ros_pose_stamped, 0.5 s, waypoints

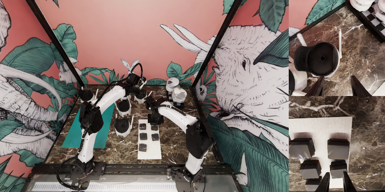R 269 -95 94, -1 0 -100, 4 -100 0, 23. L 498 16 161, 51 -37 -78, -58 -81 1, 46. Camera -56 -34 795, 64 3 -77, 6 -100 1
right_pose: {position: {x: 0.2694, y: -0.0948, z: 0.0939}, orientation: {x: 1.000, y: 0.020, z: -0.007, w: 0.002}}
right_gripper: {position: 0.0233}
left_pose: {position: {x: 0.4980, y: 0.0164, z: 0.1608}, orientation: {x: 0.899, y: -0.286, z: 0.315, w: 0.105}}
left_gripper: {position: 0.0460}

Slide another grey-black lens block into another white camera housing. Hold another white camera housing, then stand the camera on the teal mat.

right_pose: {position: {x: 0.2739, y: -0.0964, z: 0.0686}, orientation: {x: 1.000, y: -0.006, z: -0.004, w: 0.000}}
right_gripper: {position: 0.0657}
left_pose: {position: {x: 0.5127, y: 0.0090, z: 0.1428}, orientation: {x: 0.896, y: -0.279, z: 0.330, w: 0.098}}
left_gripper: {position: 0.0461}
